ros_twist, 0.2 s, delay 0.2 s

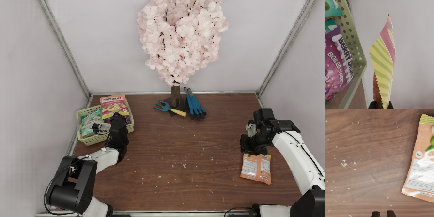R 258 -288 149, 18 12 -98, -23 -96 -16, 10. L 440 298 180, 93 32 -19, 23 -12 96, 8. Camera -112 52 882, 64 2 -76, 0 -100 -2

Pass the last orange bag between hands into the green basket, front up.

right_twist: {linear: {x: -0.016, y: -0.101, z: -0.032}, angular: {x: -0.12, y: -0.07, z: 0.07}}
right_gripper: {position: 0.009}
left_twist: {linear: {x: 0.019, y: 0.023, z: -0.006}, angular: {x: -0.14, y: 0.01, z: 0.09}}
left_gripper: {position: 0.000}
